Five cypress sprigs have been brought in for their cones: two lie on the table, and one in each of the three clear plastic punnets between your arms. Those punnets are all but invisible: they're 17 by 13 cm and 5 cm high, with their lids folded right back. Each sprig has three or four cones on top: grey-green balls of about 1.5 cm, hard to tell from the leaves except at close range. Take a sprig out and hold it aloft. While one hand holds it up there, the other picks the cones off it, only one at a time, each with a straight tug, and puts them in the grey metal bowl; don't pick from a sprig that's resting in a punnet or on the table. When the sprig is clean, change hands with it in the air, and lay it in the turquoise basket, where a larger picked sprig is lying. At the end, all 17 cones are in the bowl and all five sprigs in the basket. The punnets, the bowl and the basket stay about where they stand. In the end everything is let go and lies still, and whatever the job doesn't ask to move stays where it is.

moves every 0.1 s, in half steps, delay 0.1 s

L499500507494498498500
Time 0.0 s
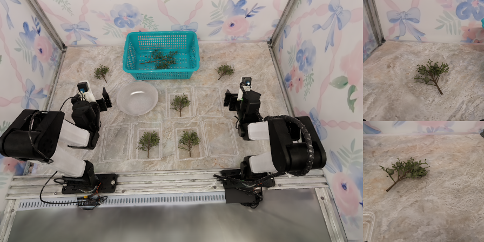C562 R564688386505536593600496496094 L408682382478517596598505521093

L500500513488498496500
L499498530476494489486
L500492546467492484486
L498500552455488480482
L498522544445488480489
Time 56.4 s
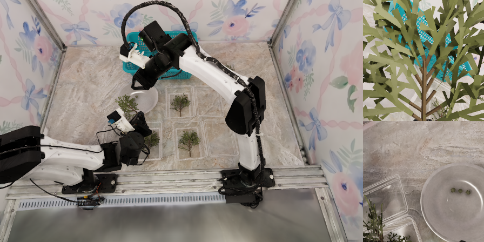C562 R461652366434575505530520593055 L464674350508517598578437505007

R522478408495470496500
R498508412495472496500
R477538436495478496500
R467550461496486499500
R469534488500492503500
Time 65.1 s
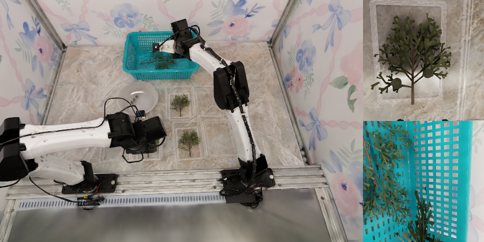C562 R493683446473564572498425566018 L471688321509597523599490505032

R500536513505508484490 L485508490485502516500
R499520512505508487490 L483506492488500516500
R500514510505506487490 L482506494489500514500
R501510511506506489490 L483504492490500513500
R502512507503506490490 L482504494490500513500
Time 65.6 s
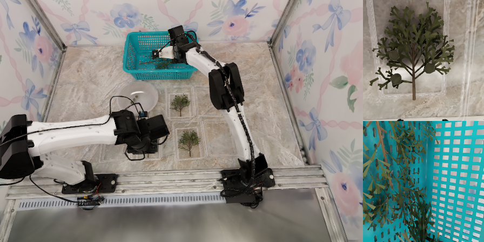C562 R493692447480567572492426567018 L471689319506598516600493503032

R502516507503506490490 L484504495492498514500
R501516506503506490490 L484504495493498512500
R500516503502506491490 L484504495493498512500
R500516503502506491490 L482504494492498514500
R500510503502506491490 L482504496493498512500
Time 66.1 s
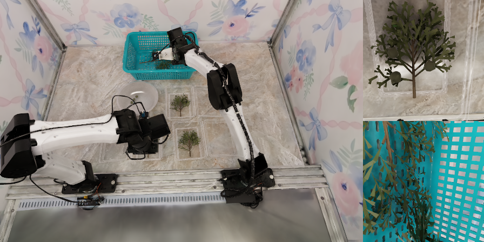C562 R493695448482567572490426567018 L471690319505599513600495502032

R500508500501506493490 L482504496493498512500
R501506498501506493490 L481502498496498512500
R502506497499506494490 L481502498496498512500
R502506497499506494490 L484502498497498510500
R502506497499504494490 L488500499498498506500
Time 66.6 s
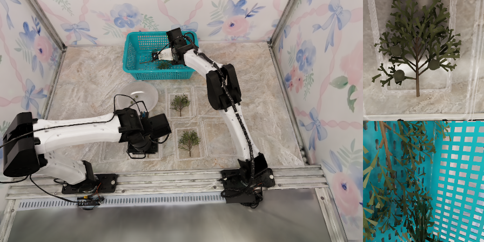C562 R493695449484567572489426566018 L470690318501599511600498502032

R502506497 L493500499
R503506500
R503504500
hold
hold
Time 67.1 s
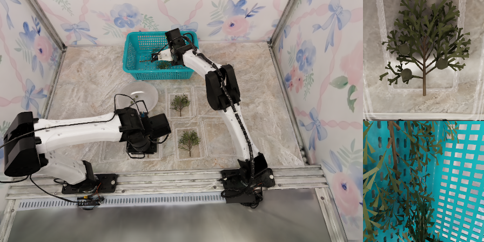C562 R493696449487568572489426567018 L469691318499599510600501503032

hold
hold
R499494504502502501525 L502516504
R497486510502502501525 L501532508
R502478494502500501521 L499554507
R505472474 L498574503
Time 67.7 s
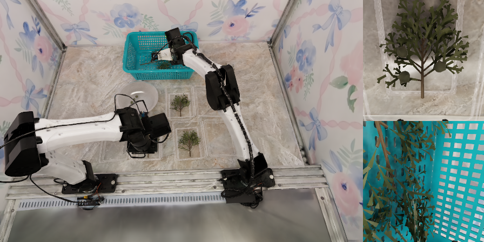C562 R493695449487567573489426566041 L469692319500599510600500504032

R511456450 L500570500
R508406445506500505500 L506556502
R500352452517500511500 L509544502
R495354473520502513500 L507530501
R494388488517502514500 L503524500
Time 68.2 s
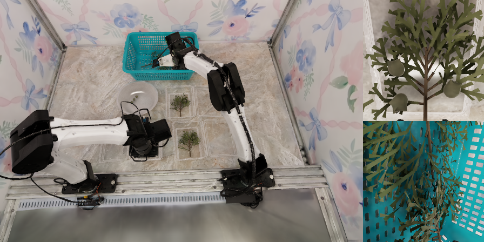C562 R496694439489572568485431571041 L469702319499600510600501504032

R499408492513502510500 L501522498
R505414484508502506500 L498526496
R508398481508502506500 L494530495
R505386481509500507500 L494528495
R504380482511500509500 L497524495
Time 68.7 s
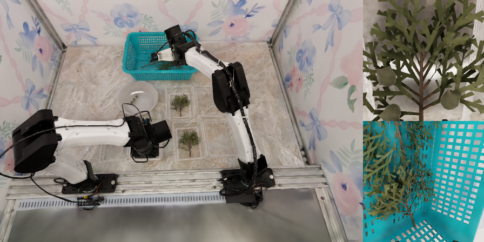C562 R496684437488570571487428568042 L469705319500599510600500504032

R504386485509500507500 L497520495
R504400485508500506500 L497518495
R505412484506502505500 L494516495
R505422484506502505500 L494516495
R505424484508500506500 L492516494
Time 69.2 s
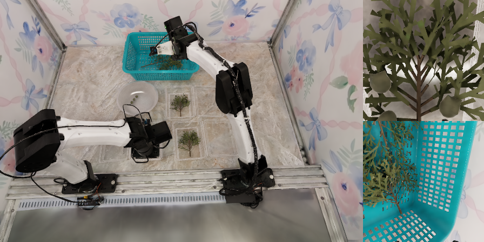C562 R496674436488569572488427567042 L470706319500599511600499504032

R504428488508500506500 L492516494
R505424487507500508500 L494512495
R507424485505500507500 L498506499
R506424482505500507500
R508428483505500507500
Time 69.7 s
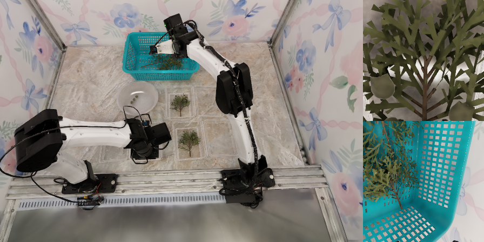C562 R496671434488570571487428569042 L469708319500599510600500504032

R507432485507500508500
R504436488508500506500
R502436491509500507500
R502438491509500507500
R501438493509500507500
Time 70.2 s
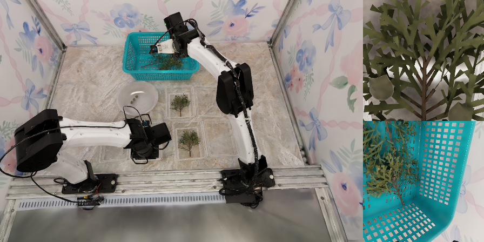C562 R497670433489571570487429569042 L469708319500599510600500504032

R499444494509500507500
R500462497506500505500
R498486499
R499506502
R499514502
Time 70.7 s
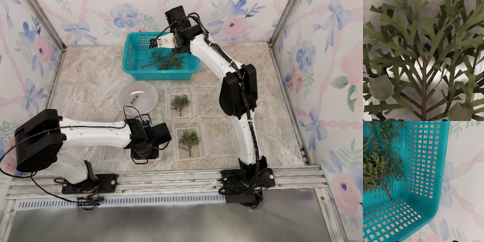C562 R497661432487567573489425566042 L469708319500599510600500504032

R499514502
R499514502
R499512502
R499512502
R499512502
R499512502
R499512502
R499512502
R499512502
R499510502
R499510502
R499508502
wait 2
